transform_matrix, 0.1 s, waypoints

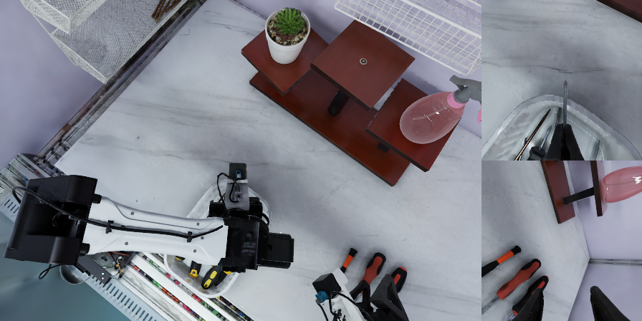R 257 -234 154, 89 6 -45, 45 -28 85, 47. L 258 80 87, 55 38 -74, 54 -84 -3, 3. Camera 148 -5 759, 26 17 -95, 57 -82 0
right matrix: 0.074 0.445 0.892 0.257 0.958 -0.281 0.060 -0.234 0.277 0.850 -0.447 0.154; gripper: 0.047
left matrix: 0.636 0.543 0.549 0.258 0.388 -0.839 0.381 0.080 0.667 -0.029 -0.744 0.087; gripper: 0.003

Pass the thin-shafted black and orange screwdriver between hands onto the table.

right matrix: -0.241 0.218 0.946 0.248 0.965 -0.050 0.258 -0.210 0.103 0.975 -0.198 0.177
left matrix: 0.849 0.056 0.525 0.265 0.089 -0.995 -0.038 0.026 0.521 0.080 -0.850 0.133; gripper: 0.000
